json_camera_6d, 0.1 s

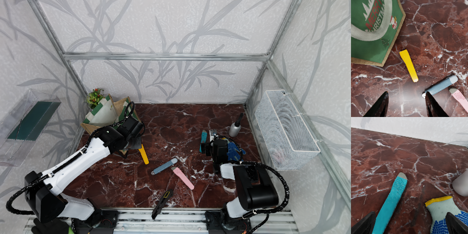R 210 142 975, 1 -38 93, 99 -12 -6, 95. L -201 120 822, 0 15 99, 100 -8 1, 50. Camera 929, 0 -63 -78
{"right": {"position": [0.210, 0.142, 0.975], "rotation": [-0.136, -0.918, -0.373, 0.991, -0.122, -0.060], "gripper": 0.095}, "left": {"position": [-0.201, 0.120, 0.822], "rotation": [-0.077, -0.986, 0.151, 0.997, -0.076, 0.013], "gripper": 0.050}}

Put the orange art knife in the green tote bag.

{"right": {"position": [0.210, 0.142, 0.975], "rotation": [-0.136, -0.918, -0.373, 0.991, -0.122, -0.060], "gripper": 0.095}, "left": {"position": [-0.189, 0.144, 0.842], "rotation": [-0.206, -0.974, 0.100, 0.972, -0.192, 0.135], "gripper": 0.050}}
